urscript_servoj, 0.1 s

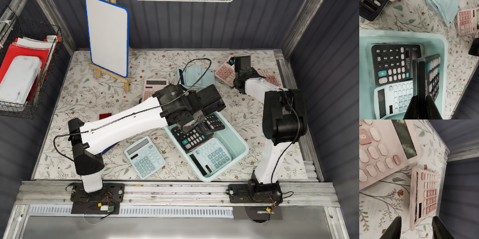R joints 6 112 72 -8 34 -35, 497 -337 84, 61 -48 -63, 22 -67 71, 37. L joints -68 108 114 -75 -22 -101, 218 -62 237, 46 -18 -87, 51 -75 42, 8. Camera -126 -18 870, 46 1 -89, 1 -100 0
servoj([0.1105, 1.9559, 1.2627, -0.1401, 0.5855, -0.6193]) # right
rq_move(149) # right
servoj([-1.1892, 1.8766, 1.9860, -1.3071, -0.3911, -1.7652]) # left
rq_move(231) # left

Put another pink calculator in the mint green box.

rq_move(150) # right
servoj([-1.1920, 1.8652, 1.9796, -1.3023, -0.3928, -1.7664]) # left
rq_move(255) # left
